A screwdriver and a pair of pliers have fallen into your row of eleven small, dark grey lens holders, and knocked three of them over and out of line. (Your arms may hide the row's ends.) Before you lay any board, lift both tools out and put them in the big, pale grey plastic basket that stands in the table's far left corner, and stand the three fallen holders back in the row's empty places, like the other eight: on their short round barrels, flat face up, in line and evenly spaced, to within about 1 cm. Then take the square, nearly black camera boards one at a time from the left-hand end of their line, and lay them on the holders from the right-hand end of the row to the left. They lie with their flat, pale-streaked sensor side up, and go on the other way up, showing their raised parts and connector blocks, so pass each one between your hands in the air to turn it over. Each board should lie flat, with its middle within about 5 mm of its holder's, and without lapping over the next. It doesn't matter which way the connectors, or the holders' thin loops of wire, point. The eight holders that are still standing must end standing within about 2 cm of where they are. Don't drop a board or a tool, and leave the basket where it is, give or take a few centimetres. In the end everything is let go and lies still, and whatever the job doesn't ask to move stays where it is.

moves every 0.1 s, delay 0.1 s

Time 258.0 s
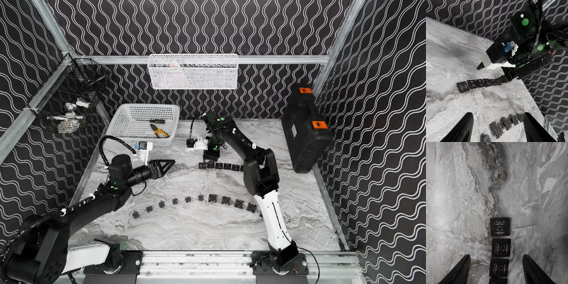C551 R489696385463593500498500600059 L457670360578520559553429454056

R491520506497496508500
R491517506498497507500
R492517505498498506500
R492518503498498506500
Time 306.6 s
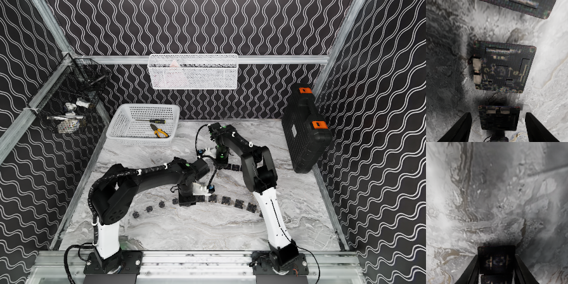C551 R505715387492600500508501600037 L469714340495600501515502401060

R499501498
R499501498
R498494498499500501506 L500493500
R496488499 L500487500
R493477499499502502500 L501478501501500498500
R490466500500503504500 L502468502502500495500
R487460504501509510500 L505463503504500487500
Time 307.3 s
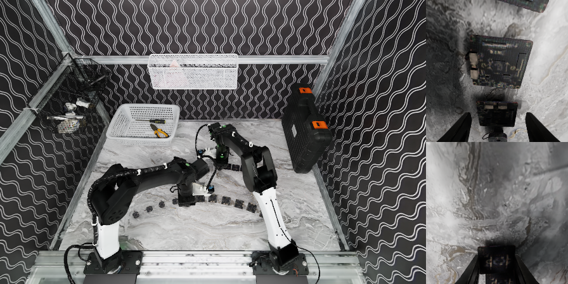C551 R505713386491600497509503600037 L469712339495600501515502401061

R487460503501514515500 L506463503505500481500
R489459499501517519500 L504468503504500476500
R489453497503519521500 L503474504504501474500
R490447498504520524500 L507476507504502473500
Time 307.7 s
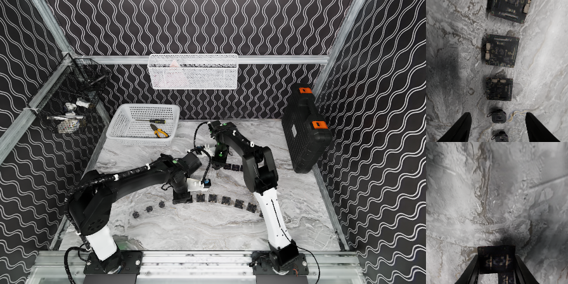C551 R502709382480598493521512597037 L468701339513599507517504402061

R487446502506520526500 L511475509506503472500
R485449501505520527500 L513473511507504471505
R485452500504519527500 L513472512508505470505
R484452499504518527500 L513470513509506470500
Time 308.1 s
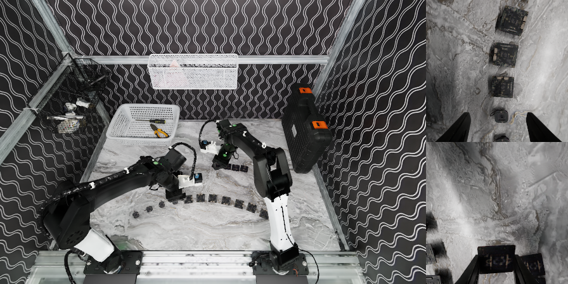C551 R502701376460592496537520591037 L467696341536593511519505402065

R485451499504517528500 L514469513510507470500
R485449500503517529500 L514467513512508470500
R485447500503516529500 L514466513513509470500
R485447500502515529500 L513464513514509470500
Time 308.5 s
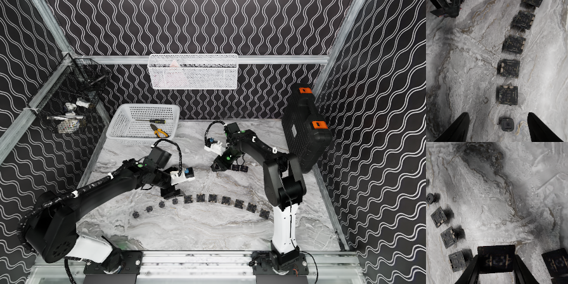C551 R500694371441581500547534582037 L467690343557580517518507402065

R486447498502514530500 L512463513515510470500
R486447497502513530500 L512461513516511471500
R487446496501512531500 L511459513517512471500
R487444496501511531500 L511458512518513472500
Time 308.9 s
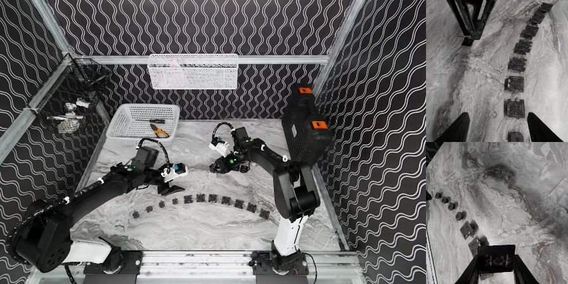C551 R498688364425566504549551571037 L468684347575562521516513402065

R487442496501510531500 L510457511518513472500
R487441495501509531500 L510456510519514473500
R487439494501508531500 L509456509520515473500
R486439494501506530500 L510457509520516474500
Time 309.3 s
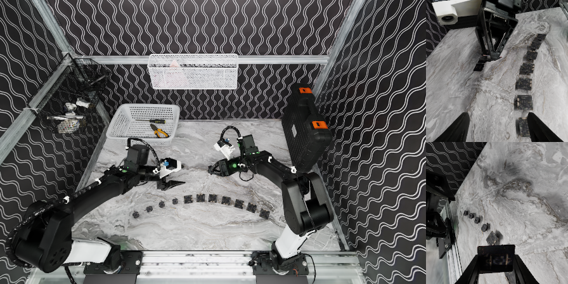C551 R496682358412546508542570558037 L470675350589540521512523403065

R486438494501505530500 L511461508519516475500
R484439494502504528500 L514468506518516478500
R483440493502502527500 L515472503517516480500
R478444496503501525500 L517478500516515482500
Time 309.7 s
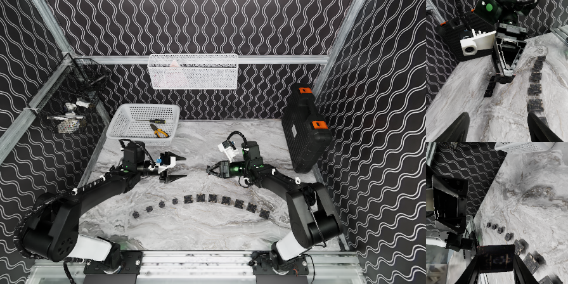C551 R493675354404527511529584547037 L473667354597519514507534406065

R477449500504500524500 L518482498516515483500
R479455504506500520500 L520486495514513487500
R483463506506500516500 L520486494512510490500
R488468506507501513500 L518486494510508493500
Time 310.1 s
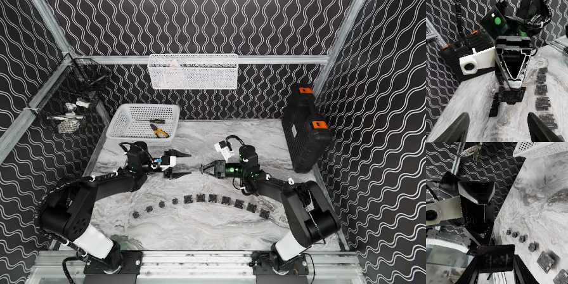C551 R486670353401512509515590541037 L479666354600506505502542409065

R491470505508502511500 L513488497508505494500
R495473505509502508500 L511492500505503496500
R497475506509503506500 L510492502504502497500
R499477507510503505500 L511492502504502497500
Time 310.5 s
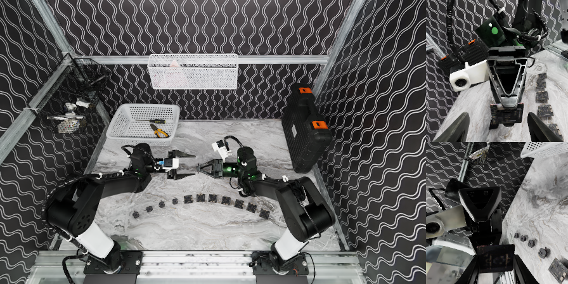C551 R484668352401507508510591540037 L482665353600503502500545411065

R499478507510503505500 L511493504504501498500
R499478507510503505500 L510494505503500498500
R499479507509503505500 L509495505503500498500
R499481506508503504500 L507495505503500498500
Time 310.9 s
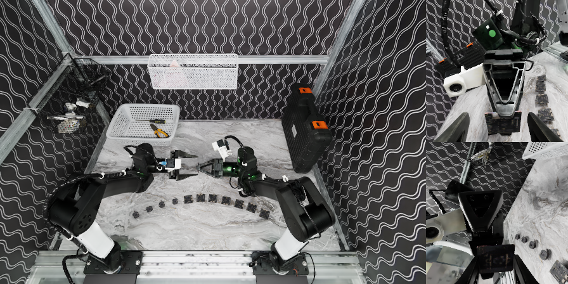C551 R484666352400505508508590542037 L484664352600502500499546411065

R499484505507502503500 L505495506503500498500
R499487503505501502500 L504494505503500498500
R500489502504501502500 L504494505503500498500
R500492501503500501500 L504494505503500498500
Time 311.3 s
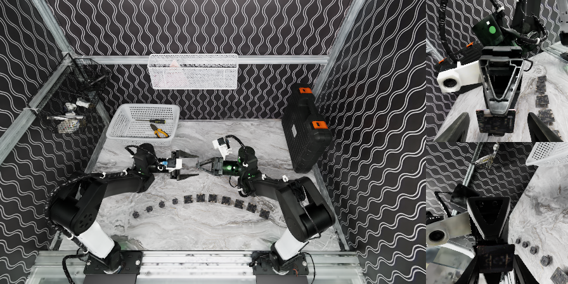C551 R484664354401503510507589546037 L485664352600502500499545411065

R500494500 L504494505503500498500
R500496500 L503495504503500499500
R500497499 L501497502
hold
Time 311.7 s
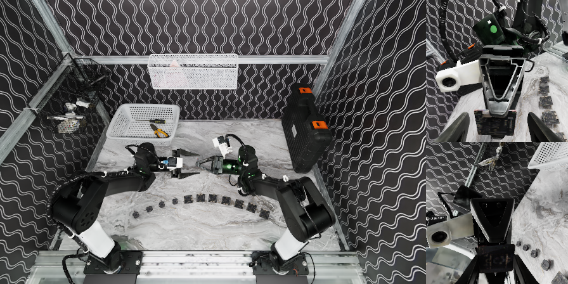C551 R484662354401502510507588548037 L486663354600501500500547412065

hold
R500503499
R500503499
R500503500
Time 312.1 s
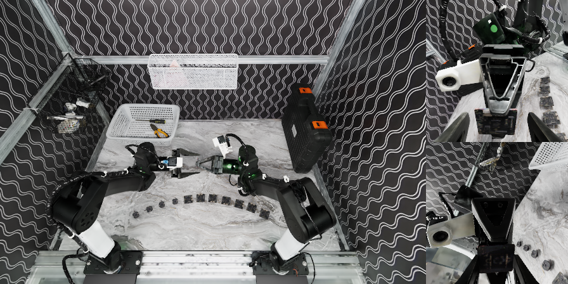C551 R484662354401502510507588548037 L486663354600501500500548412065

R500502500
hold
hold
L500501500500500500466
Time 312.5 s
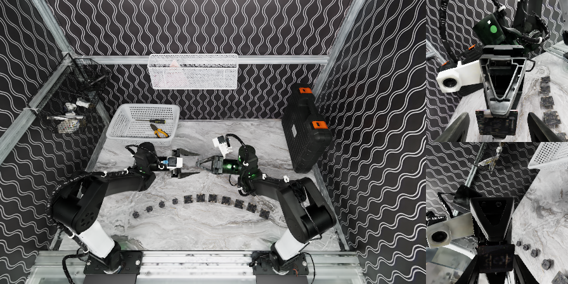C551 R484662354401502510507588547037 L486663354600501500500548413065

L500501500499500500466
L500501500499500500480
L500501500499500500495
L500501500499500500495
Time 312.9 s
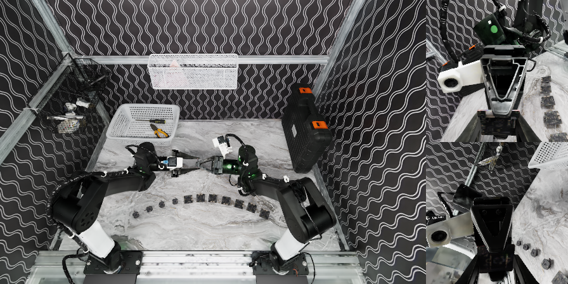C551 R484663354401502510507588547037 L486663354600501501500549413037

L500501500499500500495
R500500500500500500521 L500501500499500500505
R500500500500500500521
R500500500500500500514
hold
